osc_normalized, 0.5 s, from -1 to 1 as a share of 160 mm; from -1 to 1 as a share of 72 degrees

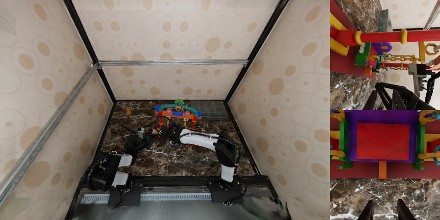R 262 -8 96, 42 -10 -90, -17 -98 3, 29. L 276 127 133, 59 -79 -19, 5 -20 98, 18. Camera -126 71 897, 65 -2 -76, -2 -100 0

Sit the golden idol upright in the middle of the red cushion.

[-0.003, 0.007, -0.005, 0.004, 0.001, 0.003, 0.34, 0.000, 0.000, 0.000, 0.000, 0.000, 0.000, 0.59]
